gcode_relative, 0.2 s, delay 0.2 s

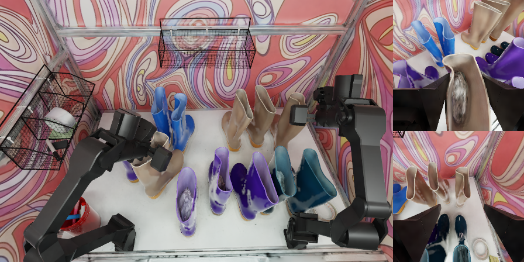R 287 -338 350, 70 -9 -71, -11 -99 1, 85. L 209 176 306, 60 -37 -71, -56 -83 -4, 51. Camera -208 43 874, 64 0 -77, -1 -100 -1

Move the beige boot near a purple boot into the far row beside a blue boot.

T1 G91 G1 X0.0 Y0.0 Z0.0 A0.0 B0.0 C0.0 S85.9
T2 G91 G1 X28.0 Y-28.3 Z5.4 A-1.0 B0.4 C-3.3 S10.4
